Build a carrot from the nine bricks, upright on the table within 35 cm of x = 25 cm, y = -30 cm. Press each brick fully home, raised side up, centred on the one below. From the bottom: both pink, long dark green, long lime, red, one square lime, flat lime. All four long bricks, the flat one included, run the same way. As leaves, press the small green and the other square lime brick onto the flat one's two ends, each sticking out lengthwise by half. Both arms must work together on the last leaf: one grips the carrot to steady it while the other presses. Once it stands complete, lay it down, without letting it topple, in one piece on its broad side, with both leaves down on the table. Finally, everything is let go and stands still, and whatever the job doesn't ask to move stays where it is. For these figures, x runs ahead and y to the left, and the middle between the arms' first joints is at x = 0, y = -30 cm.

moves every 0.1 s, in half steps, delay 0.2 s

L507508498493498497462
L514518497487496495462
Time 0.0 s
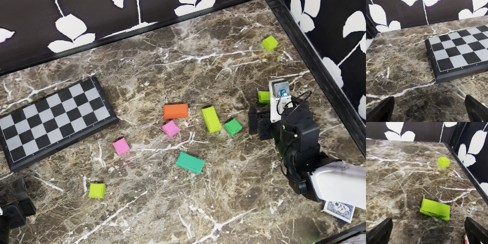C567 R549677340495547588598486513093 L392676286467544583594513531093

L529518502480494490480
L542510514479492488500
L553496524478492485500
L559490526477490483500
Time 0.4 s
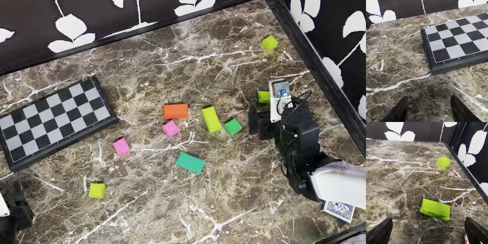C567 R549677340495547588598486513093 L397680286468554578595513529056

L562492523474486479500
L563496519472486479500
L564500518468484477500
L563506513464484476500
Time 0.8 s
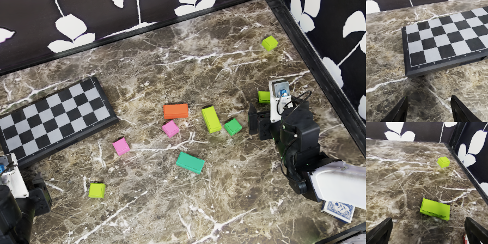C567 R549677340495547588598486513093 L409677293473563572595508529056

L564514511460482475500
L566516507458482476500
L568516506458482476500
L571514505457482478500
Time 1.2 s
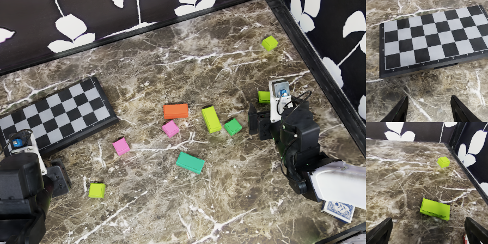C567 R549677340495547588598486513093 L420675299479576562595500532056

L571512503457482478500
L574510502455482477500
L578510502455482477500
L580510502455482479500
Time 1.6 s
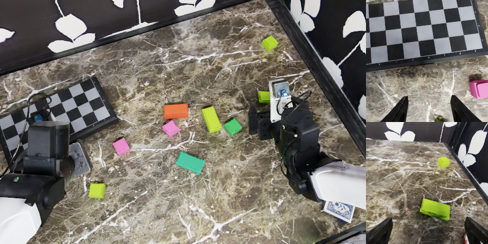C567 R549677340495547588598486513093 L432674306484587547592496538056

L581510505456482479500
L579512506459482483500
L569516511469486486500
L560520512478488490500
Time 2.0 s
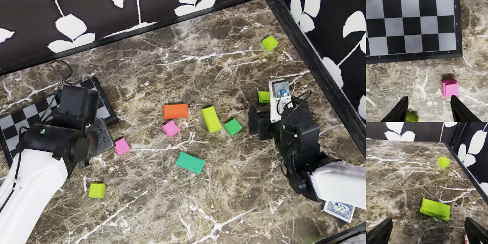C567 R549677340495547588598486513093 L446673314491594534589492544056

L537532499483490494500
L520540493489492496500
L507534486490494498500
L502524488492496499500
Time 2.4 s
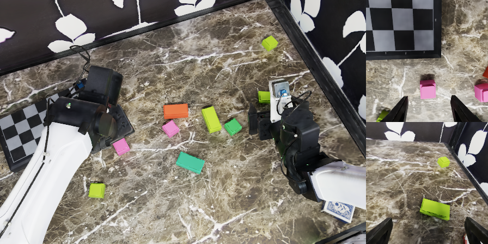C567 R549677340495547588598486513093 L453676317494596528587491548056

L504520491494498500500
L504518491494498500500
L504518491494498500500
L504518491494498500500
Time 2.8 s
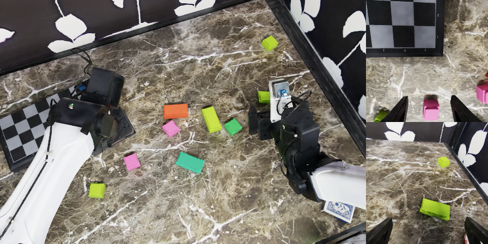C567 R549677340495547588598486513093 L453677317494596528587491549056

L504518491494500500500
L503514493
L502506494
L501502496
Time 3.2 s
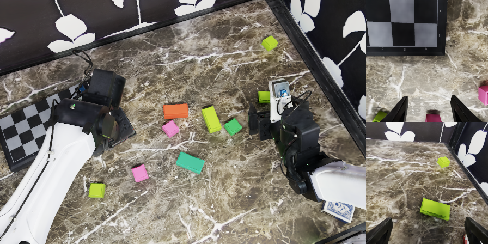C567 R549677340495547588598486513093 L453679316494596526586492550056

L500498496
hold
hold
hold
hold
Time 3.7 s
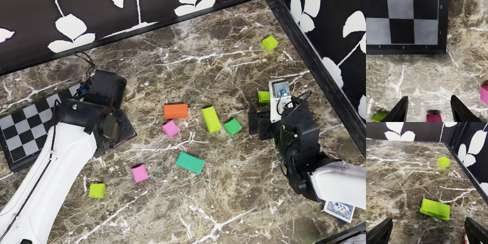C567 R549677340495547588598486513093 L454679316494597525586492550056

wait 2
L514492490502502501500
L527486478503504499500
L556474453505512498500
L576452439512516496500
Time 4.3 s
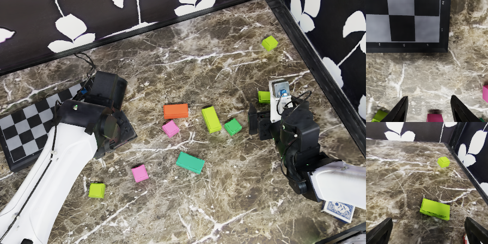C567 R549677340495547588598486513093 L455682313494597522587495549056

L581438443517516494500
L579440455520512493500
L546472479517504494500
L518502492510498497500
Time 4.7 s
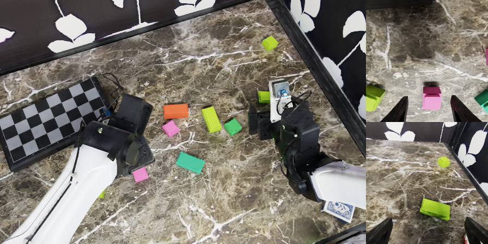C567 R549677340495547588598486513093 L468679300497598522592494539056

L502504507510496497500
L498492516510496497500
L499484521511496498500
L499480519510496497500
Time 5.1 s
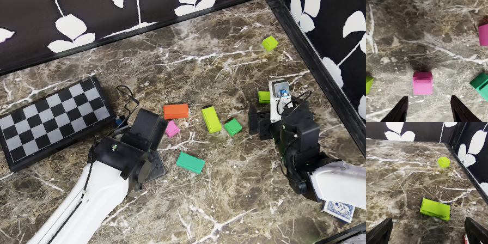C567 R549677340495547588598486513093 L471682296498598522592494538056

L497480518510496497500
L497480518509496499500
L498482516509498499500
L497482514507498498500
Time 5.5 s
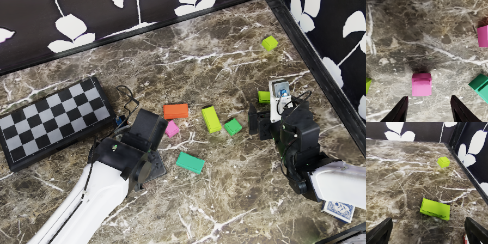C567 R549677340495547588598486513093 L471681297498597523592493538056

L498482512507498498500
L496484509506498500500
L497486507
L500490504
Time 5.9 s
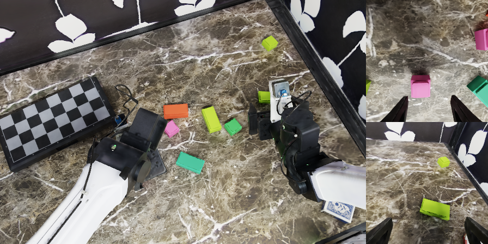C567 R549677340495547588598486513093 L471681298498597524592492539056

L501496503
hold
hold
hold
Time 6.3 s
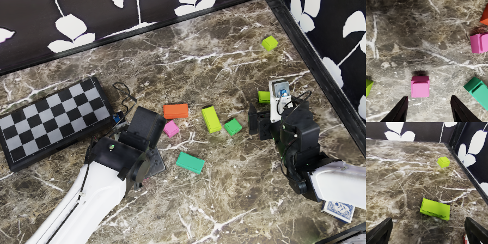C567 R549677340495547588598486513093 L470679299498596526592491539056

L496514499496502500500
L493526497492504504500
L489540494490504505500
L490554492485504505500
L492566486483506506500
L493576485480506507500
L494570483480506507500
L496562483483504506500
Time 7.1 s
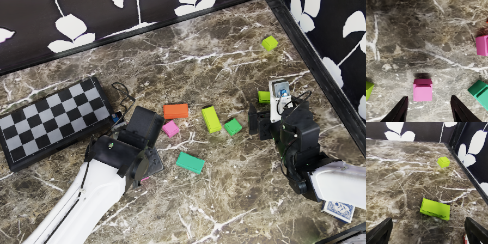C567 R549677340495547588598486513093 L469683299496597523592494540056

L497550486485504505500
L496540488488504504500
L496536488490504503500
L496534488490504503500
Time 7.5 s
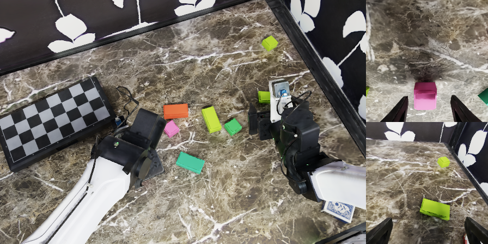C567 R549677340495547588598486513093 L469686298495598521592496540056

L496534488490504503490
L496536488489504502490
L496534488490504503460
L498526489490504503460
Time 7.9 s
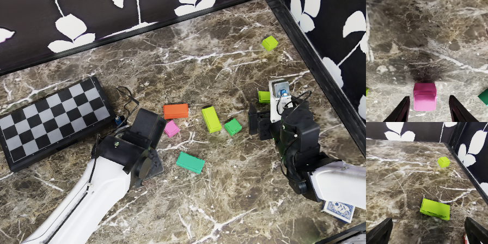C567 R549677340495547588598486513093 L469687298495598520592497539047

L498512489493502502470
L497512484493502502471
L496498482490502503471
L494484476489502502490
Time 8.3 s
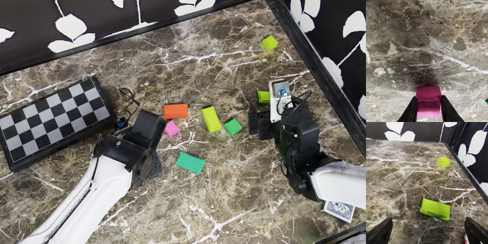C567 R549677340495547588598486513093 L469689298494598519592498538030

L502458477490504503490
L511434481494506500490
L545432476501516498490
L575438466504526495490
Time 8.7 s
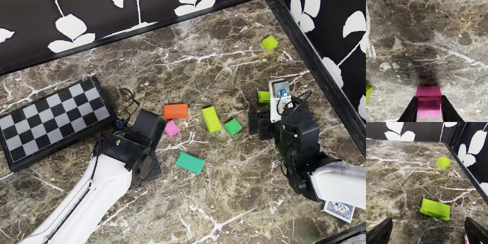C567 R549677340495547588598486513093 L468686296493599515593501538030

L610460447506540496490
L629472440508548495490
L610496447507540494490
L582518458507528494490
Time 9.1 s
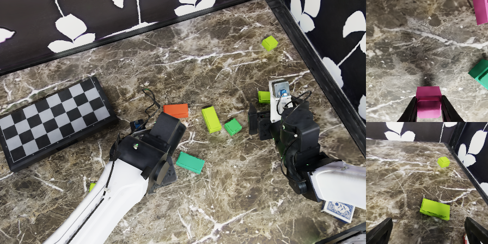C567 R549677340495547588598486513093 L482683291495599516598501521030

L544526478505514493490
L520528493504506495490
L508524496501502496490
L505524493
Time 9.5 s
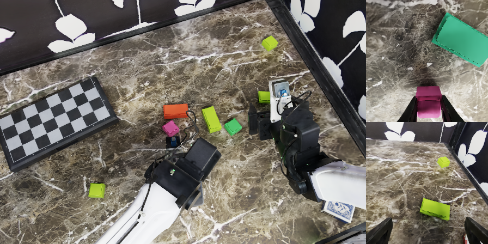C567 R549677340495547588598486513093 L491688285498598517600500509030

L505518493
L505516493
L503514493
L504514491
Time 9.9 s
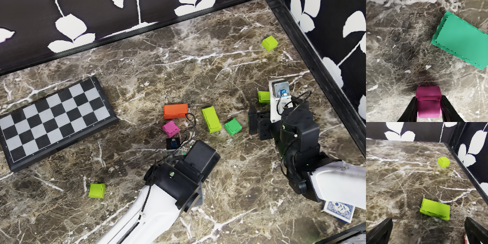C567 R549677340495547588598486513093 L491689285499598518600499509030

L504514491
L503514493
L503514493
L504514491
L503514493
L503514493
L503514493
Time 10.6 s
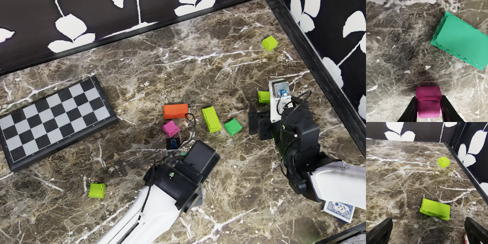C567 R549677340495547588598486513093 L491689285499598519600499509030

L503514493
L503514493
R498506495494500498460 L503514493496500500531
R493514491489500496460 L503512493496500500531
R480516486484500492469 L503512493496500500526
R467512485480498490489 L500504494
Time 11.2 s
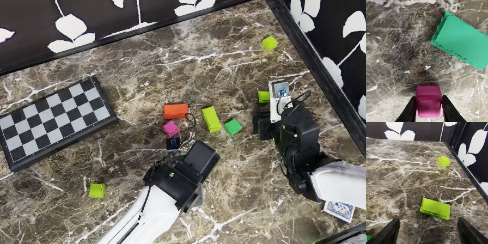C567 R549678339495549587598486513054 L491690285499598518600499509059

R454504485476498491495 L503486499503500499500
R451502482473498492500 L503476503505500498500
R446502480469496491500 L504462506508500495500
R445506475466496489500 L507448511512500492500
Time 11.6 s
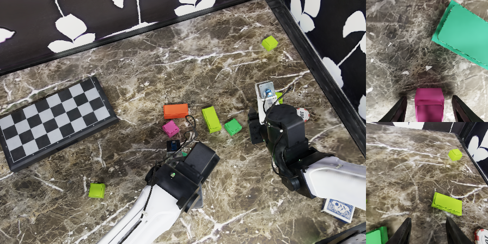C567 R541679338493558581596483520044 L491692284499599517600500509059

R444508473464496489500 L506430513514500490500
R445512469462494488500 L508414514518500487500
R445522464456492486500 L507410511515500489500
R446526463452492486500 L502416507512500492500
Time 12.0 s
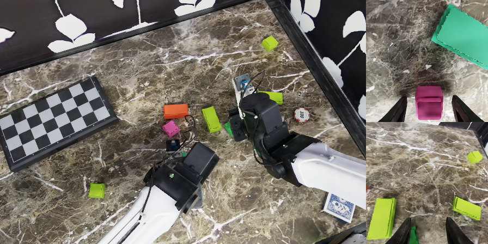C567 R528676337489567573594484529044 L492688285501598519600497509059

R438524460449490487500 L482420497513506494528
R433522456449488487500 L464416489517512496528
R430520453447484487500 L434402471523522496514
R430520448445484488500 L413396465529528498500
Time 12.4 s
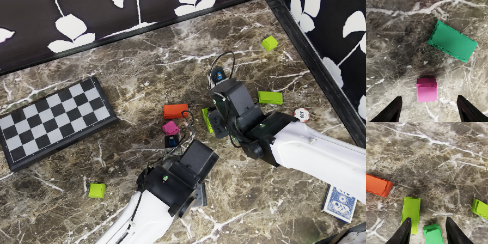C567 R516676335488580558591486538044 L490681283504597523600495506086

R425518449445484488500 L398400460532534501500
R424518446445482488500 L398404460532538501500
R419518448448482489500 L407418463528536504500
R418518452450482490500 L420428468526534505500
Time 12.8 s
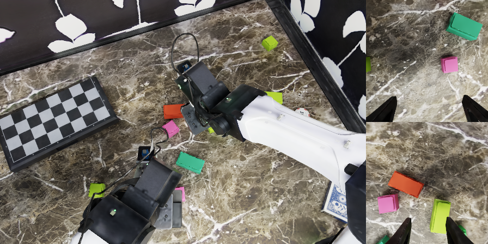C567 R500675333485591539587493549044 L473669274507594532600495493086

R427522462462488492500 L444444479521528506500
R436526472472490494500 L459456485516522504500
R468540471479496492500 L479468492510514502500
R489548479486500493500 L489478496506510500500
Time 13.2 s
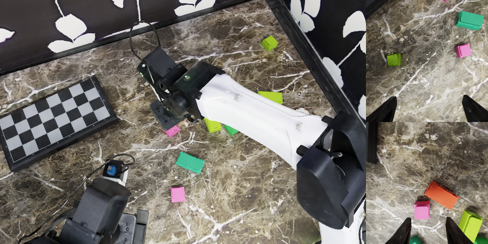C567 R484676331483595524582500558044 L462661270509591540598499480086

R505540481489502494500 L497482497506506500500
R507528486491502495500 L497482497504504500500
R507524486493502495500 L498480499505502498500
R505522487493502495500 L498480499507500498500
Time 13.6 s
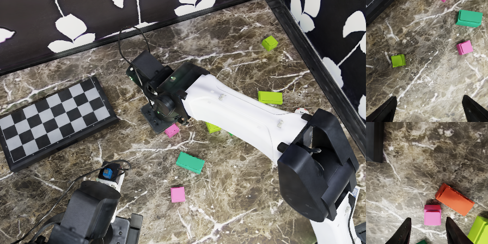C567 R482679329484596521581501558044 L461660269510591540597500477086

R507522488493502495500 L497480501505500498500
R505520487493500495500 L497486501
R506520489493500495500 L499494502
R504518491495500496500 L501496503
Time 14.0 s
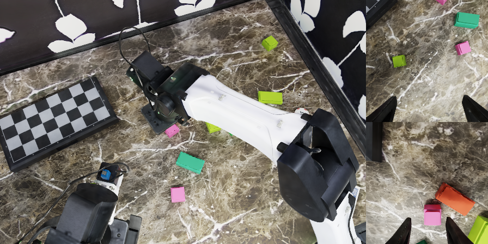C567 R482679329484597521582501558044 L460658269511590542597500476086

R505512491 L501496503
R505506493 L501496503
L503496503
L503496503
